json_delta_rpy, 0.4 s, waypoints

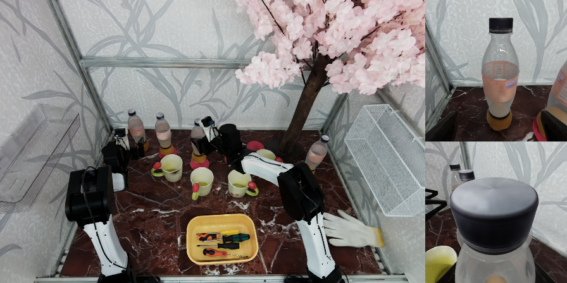R 516 97 192, 65 72 -25, 74 -67 0, 62. L 523 389 152, 99 0 -13, 0 -100 -1, 94. Camera -142 51 886, 67 -1 -74, 1 -100 2

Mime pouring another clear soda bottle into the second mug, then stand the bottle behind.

{"right": {"position": {"x": -0.2, "y": -0.1, "z": -24.1}, "rotation": {"roll": 0.0, "pitch": -0.2, "yaw": 0.0}, "grip": 0.22}}
